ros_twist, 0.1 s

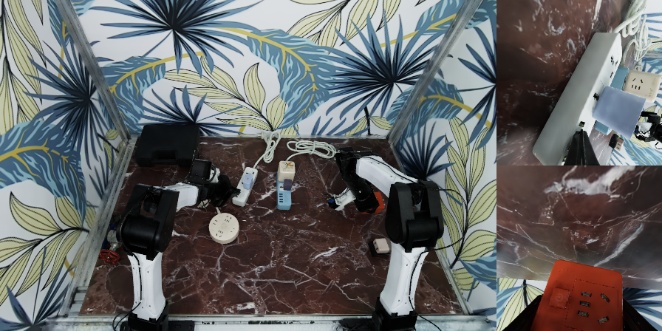R 381 -361 63, -2 -56 -83, 100 6 -7, 65. L 440 94 41, 36 -72 -60, 28 -53 80, 0. Camera -112 78 890, 62 -3 -78, -1 -100 2

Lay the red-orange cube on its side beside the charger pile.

right_twist: {linear: {x: 0.000, y: 0.000, z: 0.000}, angular: {x: 0.01, y: -0.03, z: 0.01}}
right_gripper: {position: 0.025}
left_twist: {linear: {x: 0.000, y: 0.000, z: 0.000}, angular: {x: 0.00, y: 0.00, z: 0.00}}
left_gripper: {position: 0.000}
